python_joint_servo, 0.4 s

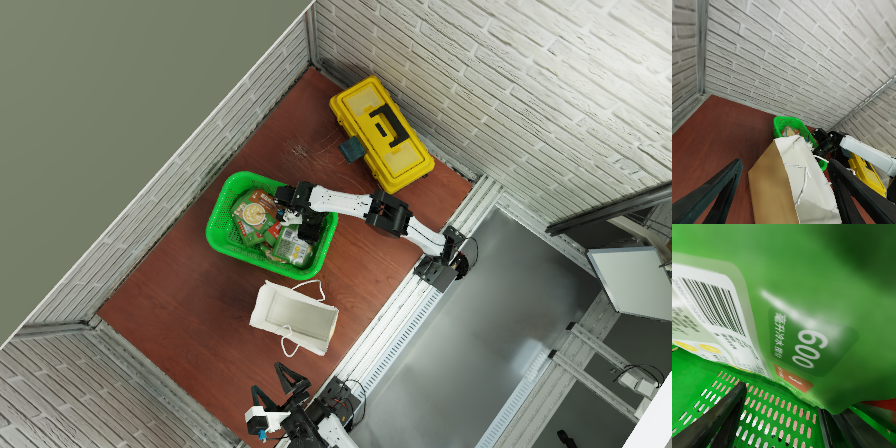R joints 21 132 107 -73 -20 -6, 363 -103 32, -25 27 -93, 39 -85 -35, 68. L joints -5 29 66 -48 9 -27, 185 258 393, 95 -23 -21, -11 -87 47, 88. Camera 171 26 1443, 11 -14 -98, -78 -62 0
right.servo_j([0.372, 2.301, 1.863, -1.276, -0.343, -0.112])
right.gripper.move(0.068)
left.servo_j([-0.086, 0.508, 1.145, -0.840, 0.150, -0.480])
left.gripper.move(0.088)

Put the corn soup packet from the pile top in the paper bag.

right.servo_j([0.376, 2.288, 1.855, -1.263, -0.341, -0.112])
right.gripper.move(0.067)
